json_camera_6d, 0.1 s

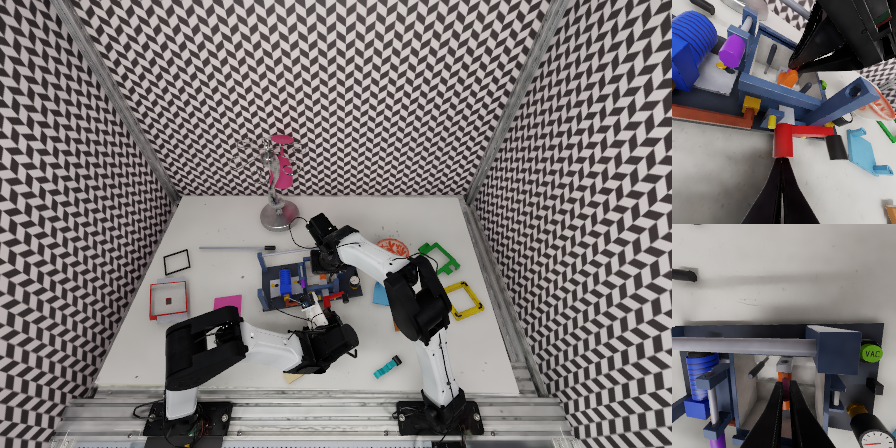R -38 136 946, -20 39 90, 97 -1 23, 9. L -24 256 893, 8 -34 94, 88 -41 -23, 0. Camera 880, -1 -63 -77
{"right": {"position": [-0.038, 0.136, 0.946], "rotation": [-0.100, -0.921, 0.378, 0.974, -0.013, 0.227], "gripper": 0.009}, "left": {"position": [-0.024, 0.256, 0.893], "rotation": [-0.462, -0.845, -0.270, 0.883, -0.409, -0.229], "gripper": 0.000}}

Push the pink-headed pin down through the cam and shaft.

{"right": {"position": [-0.039, 0.143, 0.954], "rotation": [-0.098, -0.924, 0.370, 0.974, -0.013, 0.225], "gripper": 0.000}, "left": {"position": [-0.024, 0.256, 0.893], "rotation": [-0.461, -0.845, -0.271, 0.884, -0.409, -0.228], "gripper": 0.000}}
